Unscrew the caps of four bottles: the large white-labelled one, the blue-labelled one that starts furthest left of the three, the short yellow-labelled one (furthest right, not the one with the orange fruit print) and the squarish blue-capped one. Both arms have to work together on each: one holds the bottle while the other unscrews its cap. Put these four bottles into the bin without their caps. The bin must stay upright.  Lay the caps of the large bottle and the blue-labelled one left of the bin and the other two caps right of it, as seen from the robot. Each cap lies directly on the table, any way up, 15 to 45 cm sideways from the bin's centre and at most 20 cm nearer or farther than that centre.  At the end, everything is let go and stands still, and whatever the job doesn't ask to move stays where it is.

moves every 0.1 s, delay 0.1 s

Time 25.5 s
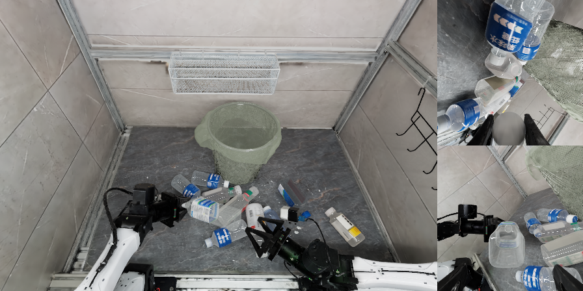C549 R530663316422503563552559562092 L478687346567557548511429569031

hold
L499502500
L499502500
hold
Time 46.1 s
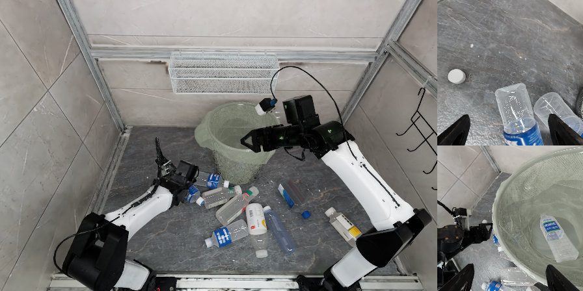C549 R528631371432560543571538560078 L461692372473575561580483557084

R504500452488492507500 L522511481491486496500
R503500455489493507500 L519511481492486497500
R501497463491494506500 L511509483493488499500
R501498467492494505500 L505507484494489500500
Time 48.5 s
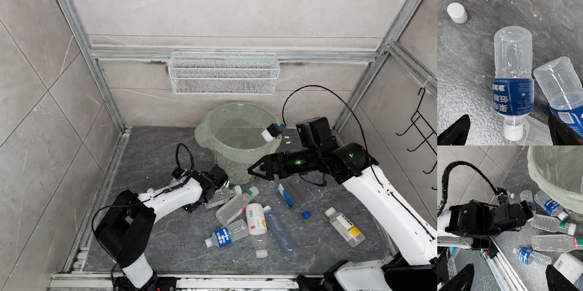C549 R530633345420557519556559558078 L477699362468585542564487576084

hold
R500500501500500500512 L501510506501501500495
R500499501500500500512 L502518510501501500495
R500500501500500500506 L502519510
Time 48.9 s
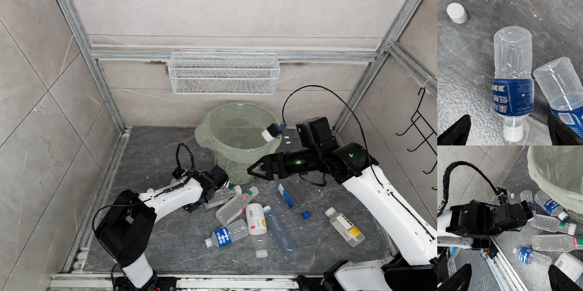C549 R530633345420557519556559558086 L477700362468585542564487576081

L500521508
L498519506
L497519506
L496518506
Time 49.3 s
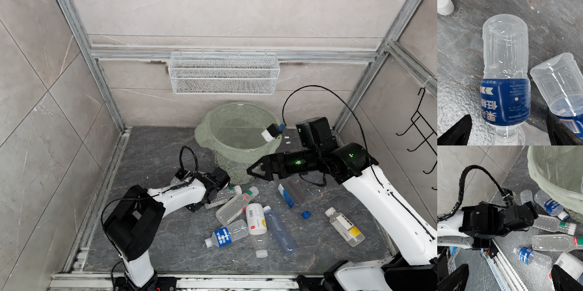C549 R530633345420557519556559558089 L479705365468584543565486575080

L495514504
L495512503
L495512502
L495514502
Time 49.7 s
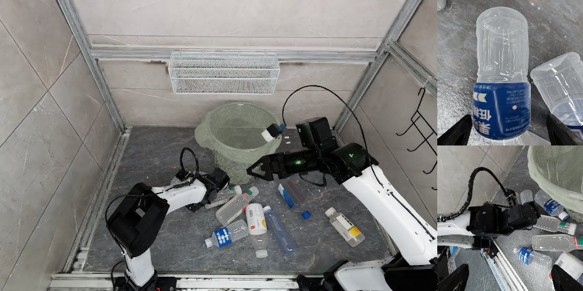C549 R530633345420557519556559558089 L479708366468584544564485575080

L494516501
L494515501
L494511500
L495508500
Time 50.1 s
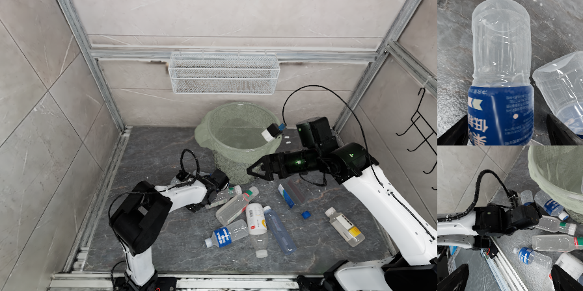C549 R530633345420557519556559559089 L478711367468584544565486575080

L495506499
L495506499
L495507498
L495507498
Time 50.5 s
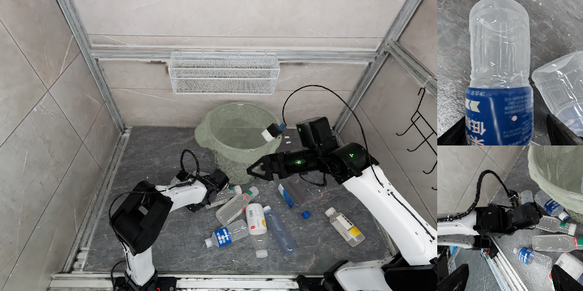C549 R530633345420557519556559559089 L478711368468584544565485575080

L496505498
L498503499
L499503498
hold
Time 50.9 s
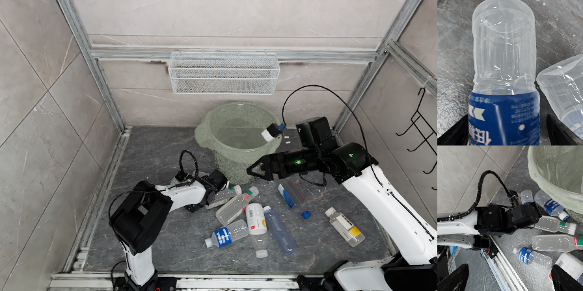C549 R530633345420557519556559558089 L477712367468584544565486575080

hold
hold
hold
L500501499500499500460
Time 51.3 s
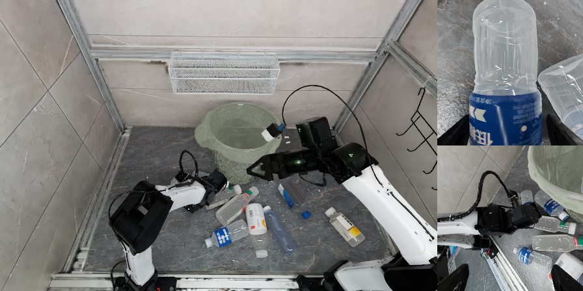C549 R530633345420557519556559558089 L477713367468584543565486575080

L499501498500499500460
L499501497500499500460
L499501497500500500460
L497494497499500500460
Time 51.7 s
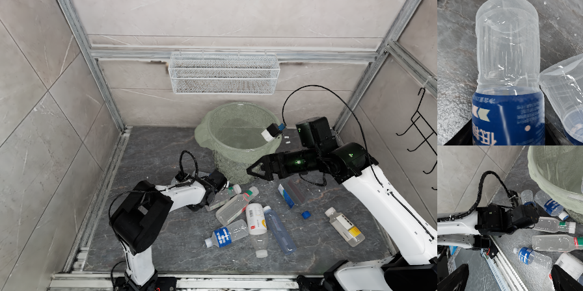C549 R530633345420557519556559558089 L477713367468584544565486575060

L495488497499499500460
L493480497
L491471498
L491461500
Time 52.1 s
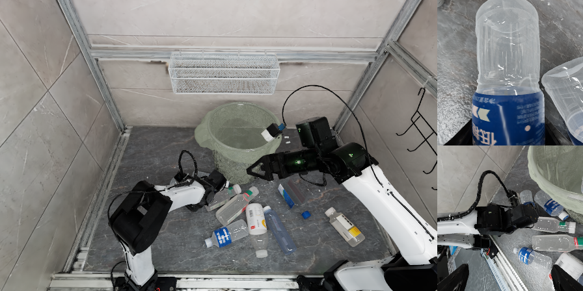C549 R530633345420557519556559558089 L475712366466585541565489575060

L493452503503501498490
L497452501506505499490
L501456496508509502490
L505461491511514505490
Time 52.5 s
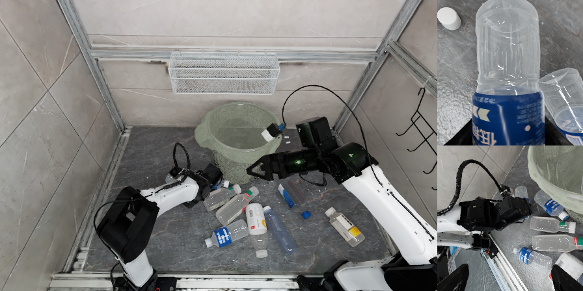C549 R530633345420557519556559558089 L473702366468584543566487574060

L506466487514517509490
L508471486517520511490
L510470490520520510490
L511469494522520509490
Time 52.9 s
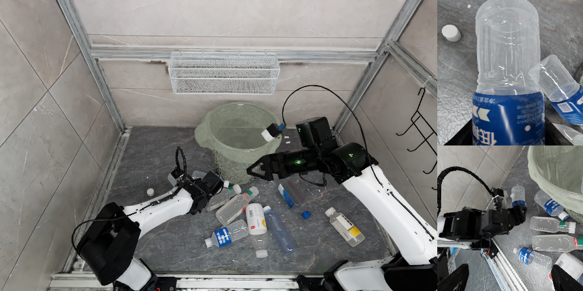C549 R530633345420557519556559558089 L475696360472578556579486560060

L513468495523520508490
L516467496524520508490
L518467495524519507490
L521466495523519506490
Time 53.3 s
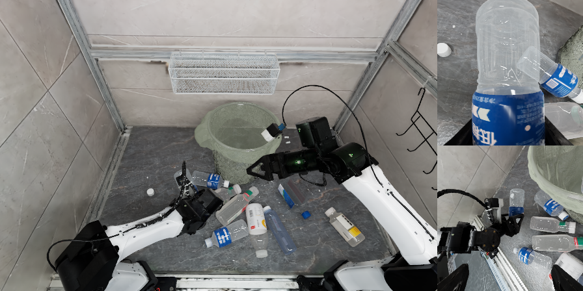C549 R530633345420557519556559558089 L479692355481567572592487537060

L522466494523519506490
L524465494522520505490
L525465494521521505490
L527464495520521504490
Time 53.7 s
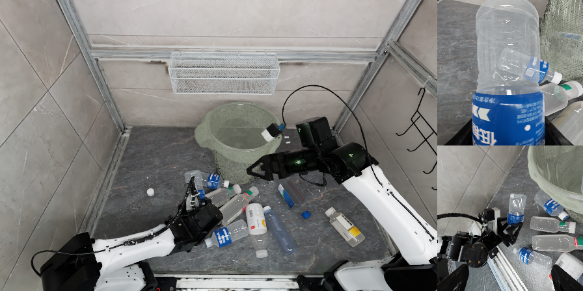C549 R530633345420557519556559558089 L486689350495554584599491511060

L529464495519522504490
L529464496519522504490
L530464496518523503490
L531465498517524503490
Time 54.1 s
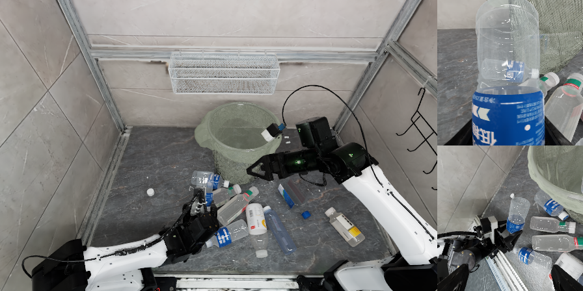C549 R530633345420557519556559558089 L492684347511543590599501488060

L532464498517525503490
L530464500518525503490
L527463501520525503490
L523461503521524503490
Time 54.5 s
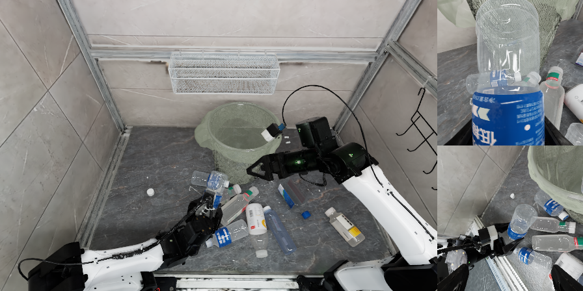C549 R530633345420557519556559558089 L499682346528536589593514465060

L521458504523524503490
L520454503524524502490
L520452501525524502490
L519449497526524501490
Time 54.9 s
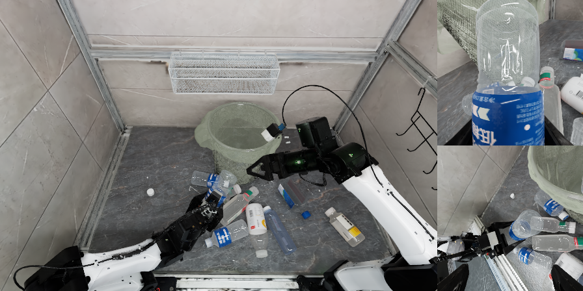C549 R530633345420557519556559558089 L503679347542529586581530450060

L519447494527524501490
L517447490526522500490
L517448488525521499490
L514455489520516497490
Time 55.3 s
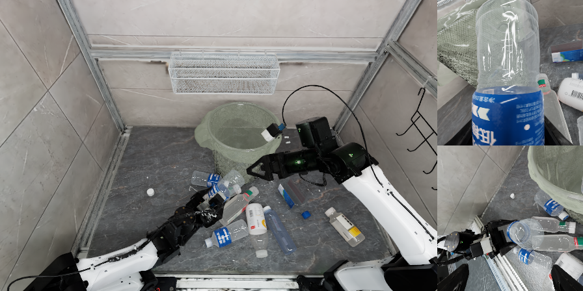C549 R530633345420557519556559558089 L506673347557520580567545441060

L510462492515510494490
L507466494512506493490
L505467496510504491490
L504468497509503491490
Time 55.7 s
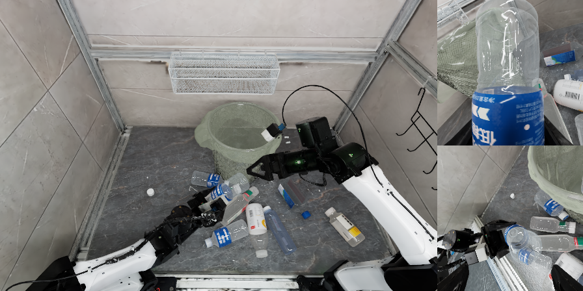C549 R530633345420557519556559558089 L508671345563517576560552439060

L504468497509503490490
L503470498508502491490
L502476499506501493490
L501484500504501495490
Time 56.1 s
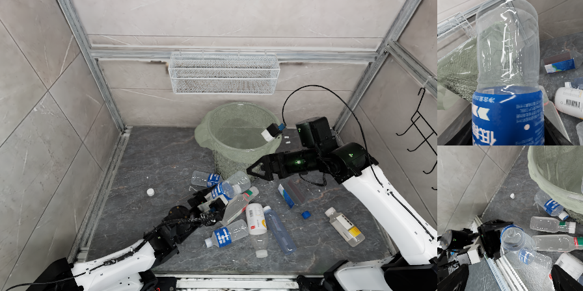C549 R530633345420557519556559558089 L509666344565510575561552440060

L501490500502500497490
L501495500
L500497501
L499498502
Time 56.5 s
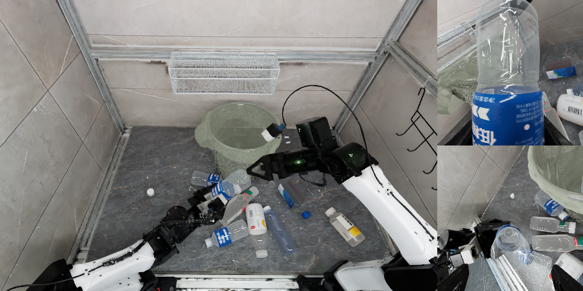C549 R530633345420557519556559558089 L509663344566506575562552441060

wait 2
R493506498 L506493502
R488511497 L510489502
R488513497 L509490503
R490515499 L508498502
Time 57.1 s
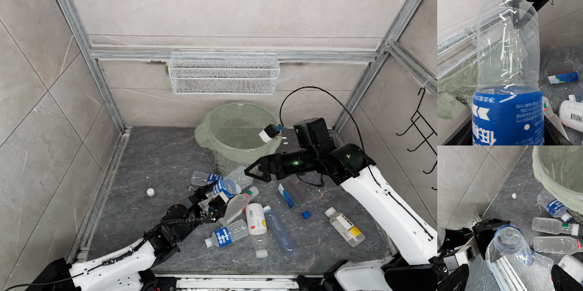C549 R527634344419556517554559560089 L510658345566503575563551442060

R493512502500504500500 L506505502497499503490
R493512502500504500500 L507506502497500504490
R494511501500504500500 L507505502497500504490
R495508501501504500500 L506504502497499503490
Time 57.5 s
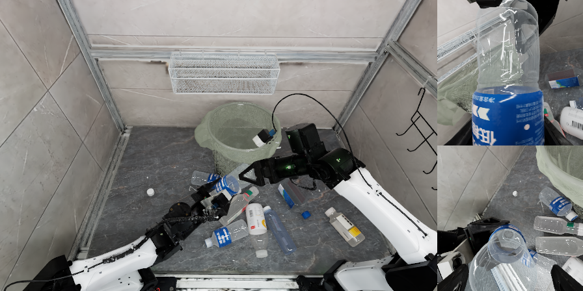C549 R524638344419557516554559560089 L512656345566502575563551442060

R496507501501503500500 L506505501497499503490
R496507501501503500500 L506506501497499503490
R497506501501503499500 L505506502497499503490
R498506500500503499500 L504507502497499503490
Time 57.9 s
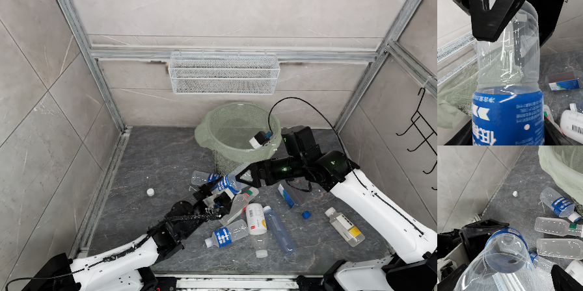C549 R522640344419556517554559560089 L514654345566502575563551442060

R500504501500504499500 L503508502497500503490
R502505502500504499500 L502509501497500503490
R502505501500503499500 L502509501497500503490
R502505501499503499500 L502509501497500503490
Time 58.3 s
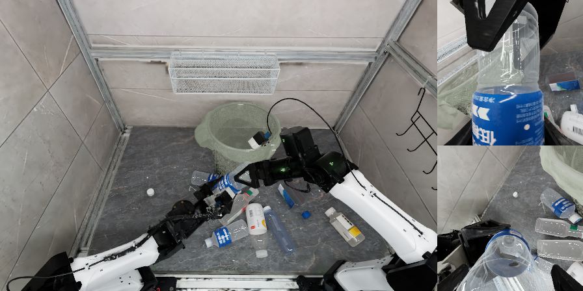C549 R521640344419556517554559560089 L514654345566502575564551442060

R502504500499503499500 L502509501497500503490
R502503500 L502508501498500503490
R502501499 L501505500
R502498499 L500502500
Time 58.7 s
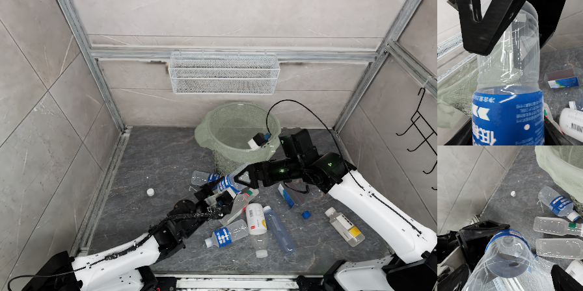C549 R521642344420557518556559558089 L515656346566505575562552441060

R501497499
R500497499
hold
hold
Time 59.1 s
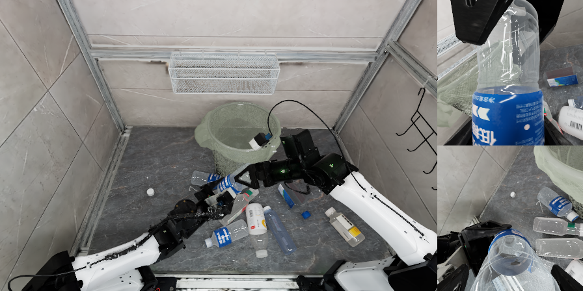C549 R522641344420557519556559558089 L515656346566507575562552441060

hold
R500500500500500500460
R500500500500500500460
R500500500500500500460
R499500499500499501460
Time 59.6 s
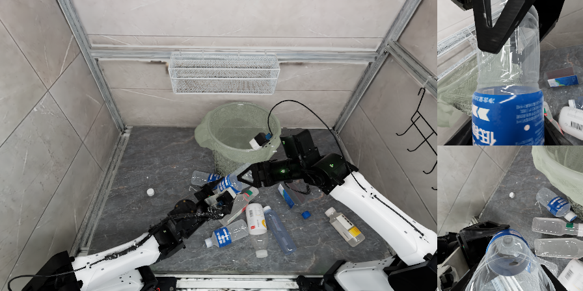C549 R522642344421557520557558558062 L515656346566506575562552441060

R499499499500499501460
R499500499500499501460
hold
hold
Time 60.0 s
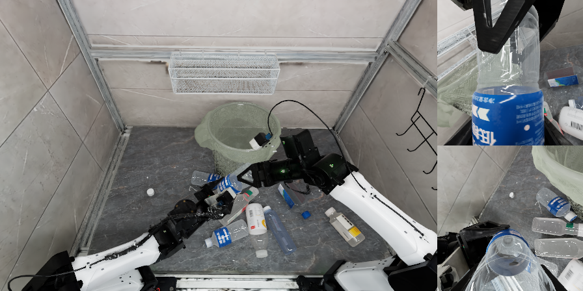C549 R522642344421557520557558558062 L515656346566506575562552441060

hold
hold
L500500499500500499518
L500500499500500499518
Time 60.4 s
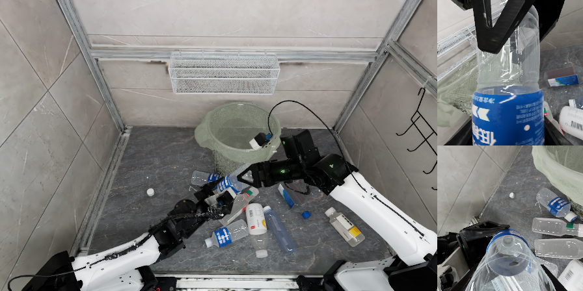C549 R522642344420557520557558558062 L514656346566506575562552441061

L500499499500500499516
hold
hold
hold
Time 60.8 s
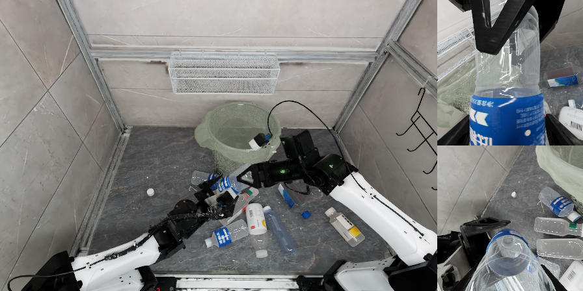C549 R522641343420556519555559558062 L515656345566506575562552441077

L494508499
L489513499
L485519498
L488519498
L490517498
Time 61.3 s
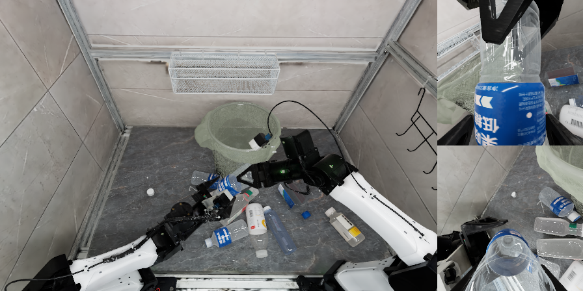C549 R522641343420556519555559558062 L512657345566504575563552442077

L492516499
L491517499
L491518499
L492517498
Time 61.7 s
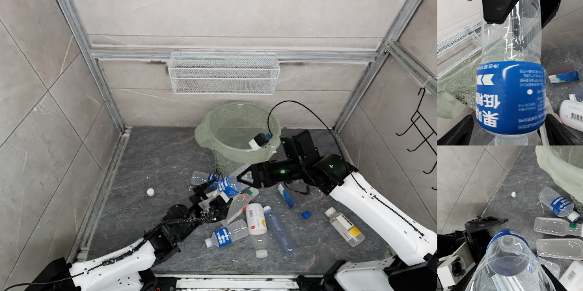C549 R522642343420556519555559558062 L510660345566504575563552442077

L492516498
L492516498
L493514499
L496512499
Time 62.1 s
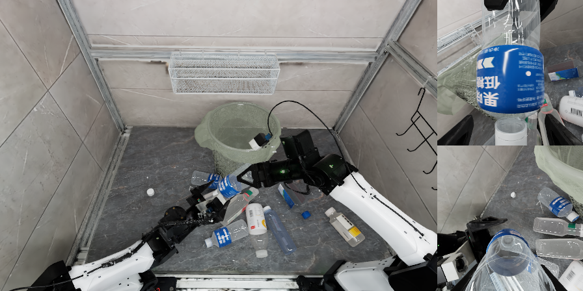C549 R522642344420557519556559558062 L508662344566504575563552442077

L498511499
L498511499
L498512499498500502500
L498513499498500502500
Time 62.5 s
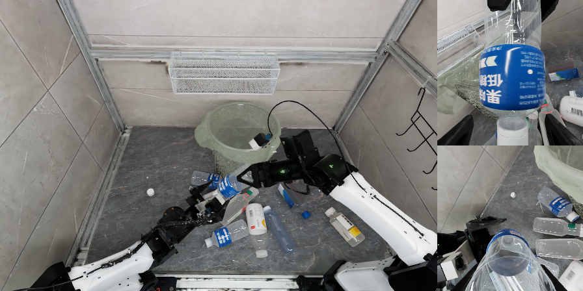C549 R522642344420557519556559558062 L507662344566503575563552442077

L498511500
L499507500
L499503501
L500502500
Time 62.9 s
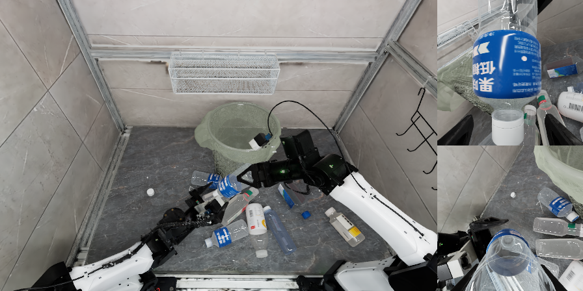C549 R522642344420557519556559558062 L507664344566505575563552442077

L500502500
L500502500
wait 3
L499500500499500500460
L498500499499500500460
L498500499500500500460
